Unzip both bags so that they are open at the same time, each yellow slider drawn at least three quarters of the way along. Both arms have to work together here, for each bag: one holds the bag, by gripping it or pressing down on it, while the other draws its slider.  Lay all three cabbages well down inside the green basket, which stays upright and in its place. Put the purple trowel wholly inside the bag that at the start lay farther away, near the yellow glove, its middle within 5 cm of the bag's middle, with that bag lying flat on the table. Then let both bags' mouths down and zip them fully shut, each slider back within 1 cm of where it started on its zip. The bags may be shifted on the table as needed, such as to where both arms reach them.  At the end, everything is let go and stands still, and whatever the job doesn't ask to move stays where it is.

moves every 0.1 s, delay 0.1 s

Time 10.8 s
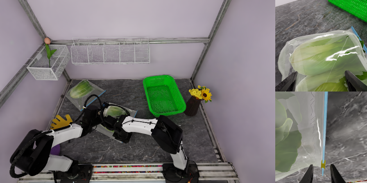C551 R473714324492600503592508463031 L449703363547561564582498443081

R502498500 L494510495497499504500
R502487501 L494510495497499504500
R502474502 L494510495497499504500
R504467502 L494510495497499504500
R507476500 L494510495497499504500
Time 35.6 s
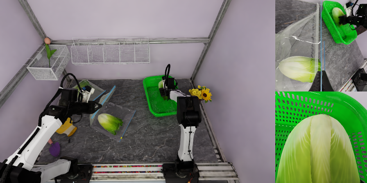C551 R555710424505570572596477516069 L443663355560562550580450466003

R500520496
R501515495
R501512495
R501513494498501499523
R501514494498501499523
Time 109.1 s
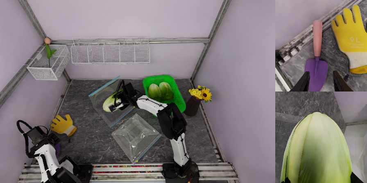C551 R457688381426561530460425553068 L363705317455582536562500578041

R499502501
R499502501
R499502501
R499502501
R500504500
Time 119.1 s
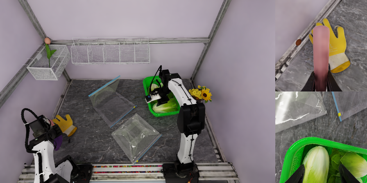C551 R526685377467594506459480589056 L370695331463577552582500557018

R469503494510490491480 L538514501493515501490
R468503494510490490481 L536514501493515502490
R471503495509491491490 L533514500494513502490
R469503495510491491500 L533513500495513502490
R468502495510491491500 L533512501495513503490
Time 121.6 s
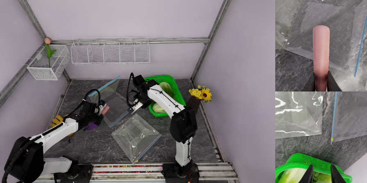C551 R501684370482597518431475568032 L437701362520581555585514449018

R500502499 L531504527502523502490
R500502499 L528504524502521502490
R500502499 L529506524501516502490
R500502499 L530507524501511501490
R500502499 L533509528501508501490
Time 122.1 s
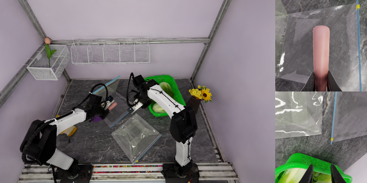C551 R501684370482597518431475568032 L445703373528581552574516435018

R500502499 L525508518500505500490
R500502499 L523510519500504500490
R500502499 L522512522
R500502499 L527515529
R500502499 L522523526
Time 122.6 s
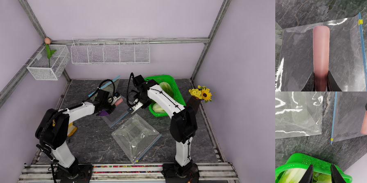C551 R501685370482597518431475568032 L456707386531580551571517431018

L513529522
L505531514
L503529508
L502525504
L502524502
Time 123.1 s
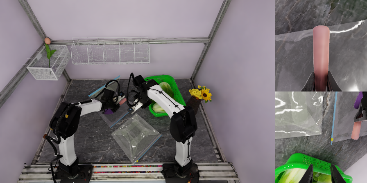C551 R501685370482597518431475568032 L459717392531581550570516431018

L501519500
L500516496
L498513493
L498513492498501502490
L497514491497501502518
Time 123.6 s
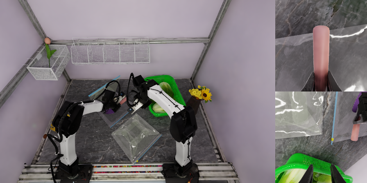C551 R501685370482597518431475568032 L460718394532579553570517431018

L498512491497501502518
L499509494498501501515
L499505496
L500503498
L500502499
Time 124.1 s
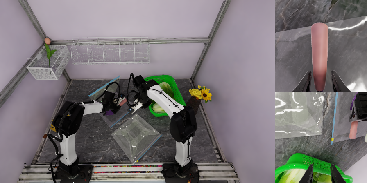C551 R501685370482597517431475568032 L459721392531580551570517430035

L501488498
L502476497
L499469490
L497464484
L496462484
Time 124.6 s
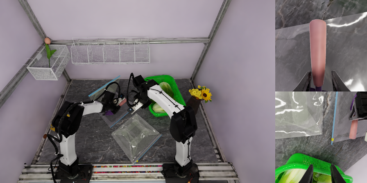C551 R501685370482597517431475568032 L459719390531581549569516430035

L496471486
L495480486
L495485486
L496483486
L497480489
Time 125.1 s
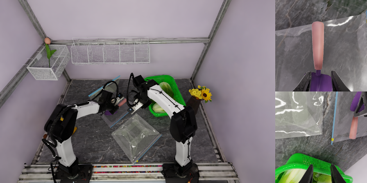C551 R501685370482597517431475568032 L457713386531581549569516430035

L498479491
L497481491
L497482490
L497483491
L498484493
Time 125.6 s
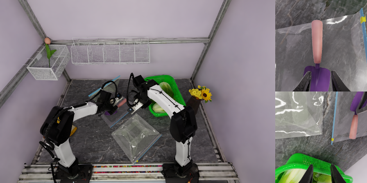C551 R501685370482597517431475568032 L456710383531581550569516430035

L499486495
L500488496
L500488497
L500488497
L500489498
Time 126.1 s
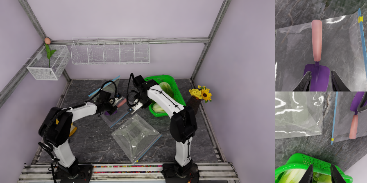C551 R501685370482597517431475568032 L455709383531581550569516430035

L500493498
L500498499
hold
hold
hold
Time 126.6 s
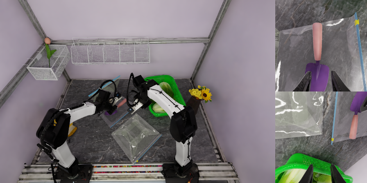C551 R501685369482597517431475568032 L455706382532580550569517430035

hold
L488495494
L477489486
L467482480
L473482487
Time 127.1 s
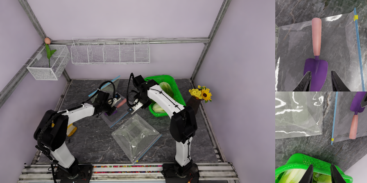C551 R501685369482597517431475568032 L452705379531581550570516431035

L474482487
L474487483499503500500
L467487477498503501500
L475488482499504500500
L476487482499504498490
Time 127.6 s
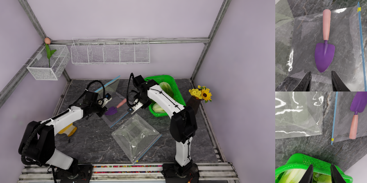C551 R501685369482597517431475568032 L438696373529580553573518434035

L475488480497505495490
L469487475497504493494
L480490481498504494500
L483488481497505490493
L480487482496505486493
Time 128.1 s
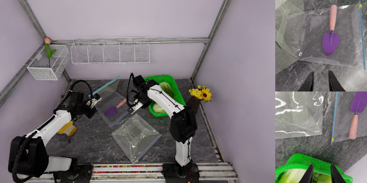C551 R501685369482597517431475568032 L427690367533578553574513434023

L474484481496505483500
L474476490497505481494
L480469500499507479494
L483465508500507479500
L485468515499506479495
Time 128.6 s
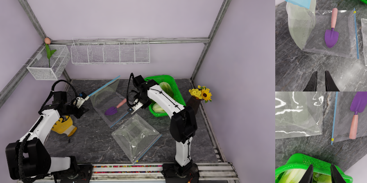C551 R501685369482597517431475568032 L412683366546573551578495437014

L488471517498506478495
L490472520498506478500
L500474526498505477500
L511476531498504476500
L518479531498503477500
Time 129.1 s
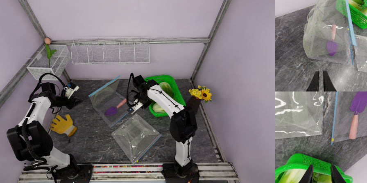C551 R501685369482597517431475568032 L406675375559564549575479437008

L526484530498501476492
L533487531498501476492
L536489532498500476500
L535491536499500481500
L534491537500500486500
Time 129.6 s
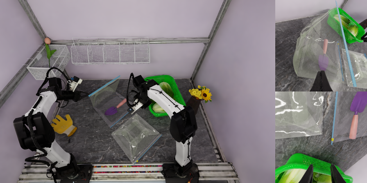C551 R501685369482597517431475568032 L418672386574550546567458439000

L534492538501500490500
L523491531502500492500
L522497515505503498500
L524505499507507503500
L526511491508509505500
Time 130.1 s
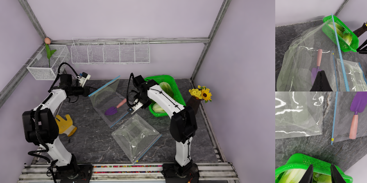C551 R501685369482597517431475568032 L429671393578545544563453438000

L529520485509511507500
L527521485512512509500
L524521488514512510500
L522524491514513510516
L521527493515514511516
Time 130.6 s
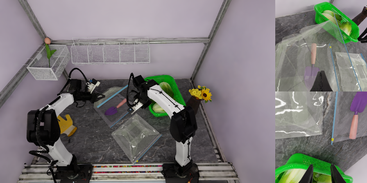C551 R501685369482597517431475568032 L442683385579550534556461427003

L518528495514513510512
L516535499514514510521
L513543502513515511521
L509542505511513510512
R494508511499500499500 L505542506510513510522
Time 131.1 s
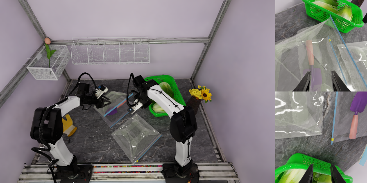C551 R501685369482597517431475568032 L449695383578556528547477415036

R488516521498500498500 L503539509511514510521
R484519527497500498500 L502536510510514509512
R482521529498500498500 L502532513511515510522
R483519528498501498500 L503527513512516510521
R485515525499501498500 L503524511510515509511
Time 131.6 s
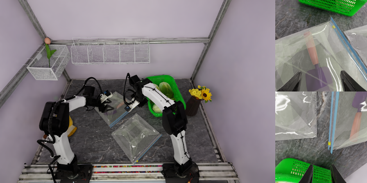C551 R496694378485598513431480569032 L450706385576562523537489408072

R487517520 L501522506506511506500
R492517514499501498500 L499519501503507504500
R494515511 L497518499501504503500
R494511511 L496518499499502502500
R495508510501501499500 L496519499
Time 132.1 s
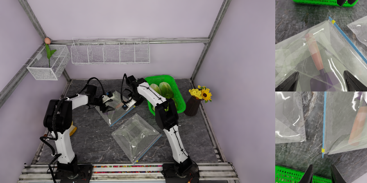C551 R492703384487599510430483570032 L451709387574564521528499404077

R495505510 L496519499
R495503509 L497519498
R497501507 L497521498
R497498506 L496524497498502501500
R497497506 L495526497498502501500
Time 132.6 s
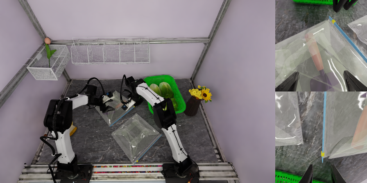C551 R491706385488599509430485570032 L451710388574564521527500404077

R497496506 L495527495497502501500
R497496506 L496525494497501501500
R497496507 L495523494496501501500
R497497506 L495522494496501502500
R499499504 L495521494495501502500
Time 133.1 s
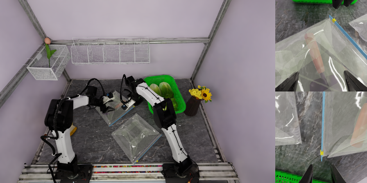C551 R490705387487599511431483570032 L451712388575563522526502404077

L495521494495501502500
L495521494495501502500
L495519495496501502500
L496516495496500502500
L496515495496499503500
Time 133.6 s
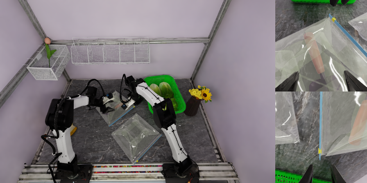C551 R490705387488599512431483570032 L451714388576562520525501403077

L497512495496499503500
L497511495497499503500
L497511496497499503500
L497510496497499503500
L497510496497499503500
L497510495497499503500
L497510496497499503500
L497510496497499503500
L497510496497499503500
L497510496497499503500
L497510496497499503500
R499513502500501500500 L497510496497499503500
R497525505500503500500 L497510496497499503500
R498531504499503499500 L497510495497499503500
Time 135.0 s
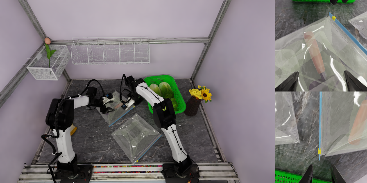C551 R490706388488598512431483570032 L451714388576562520525501403077

R500531502 L497510496497499503500
R501525500 L497510496497499503500
R501517500 L497510496497499503500
R500511501 L497510496497499503500
R501507500 L497510496497499503500
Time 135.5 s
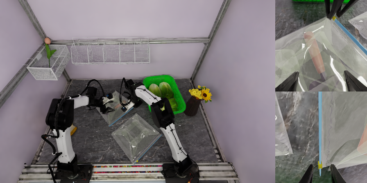C551 R490715389488599511432484572032 L451714388576562520525501403077

R501505499 L497510495497499503500
R502506497 L497510496497499503500
R503506497499500499495 L497510496497499503500
R503506497499500499495 L497510496497499503500
R503505496499500499495 L497510496497499503500
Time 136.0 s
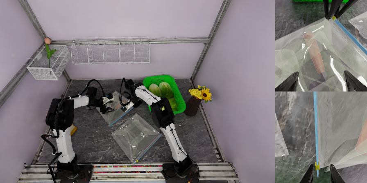C551 R489715390487598513432482572027 L451714388576562520525501403077

R503505496498500499495 L497510496497499503500
R503504496498500499495 L497510495497499503500
R503504496498500499495 L497510495497499503500
R503503496498500499495 L497510495497499503500
R502503497498500499495 L497510495496499503500
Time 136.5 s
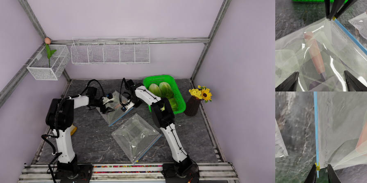C551 R489716389488598513432482572020 L451714388576562520525501403077

R501502498499500500495 L497510495496499503500
R501502498499500500495 L497510495497499503500
R500501499499500500495 L497510495496499503500
R500500500499500500495 L497510495496499503500
R498497502501500501495 L497510495497499503500
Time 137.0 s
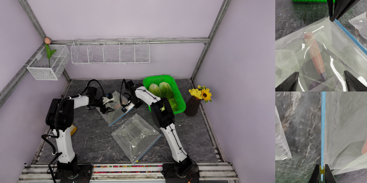C551 R490717388489599511432484572011 L451714388576562520525501403077

R498495502501500501495 L497510496497499503500
R499495502501500501495 L497510496497499503500
R499495502501500501495 L497510496497499503500
R499495502501500501495 L497510495497499503500
R499495502501500501508 L497510495497499503500
R499495502 L497510496497499503500
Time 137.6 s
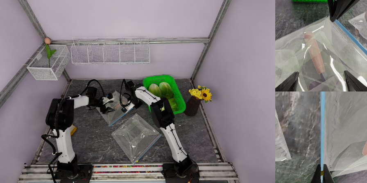C551 R490718388489599511433484572006 L451714388576562520525501403077

R488495491 L497510496497499503500
R477495481 L497510495497499503500
R474496478 L497510495497499503500
R468496472 L497510496497499503500
R466496470 L497510496497499503500
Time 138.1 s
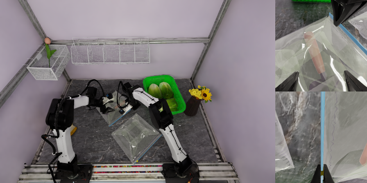C551 R484718382490599510432486572007 L451714388576562520525501403077

R472496475 L497510496497499503500
R471496474 L497510495497499503500
R470496473 L497510496497499503500
R475496476 L497510496497499503500
R472496474 L497510496497499503500
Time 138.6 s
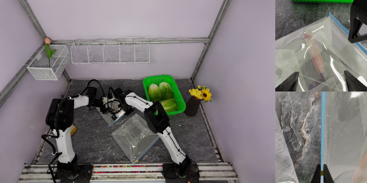C551 R472718371490599510432486572007 L451714388576562520525501403077

R471495473 L497510495497499503500
R475496477 L497510496497499503500
R471495475 L497510496497499503500
R469495474 L497510496497499503500
R471495478 L497510497497499503500
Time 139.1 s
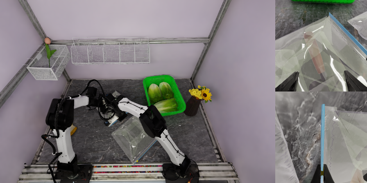C551 R463718363490599510432485572007 L451714388576561519524500403077

R470495476 L497510497497499504500
R471495477 L497510497497499503500
R474495480 L497510497497499503500
R477495483 L497510498498499504500
R484495490 L497510498498499503500
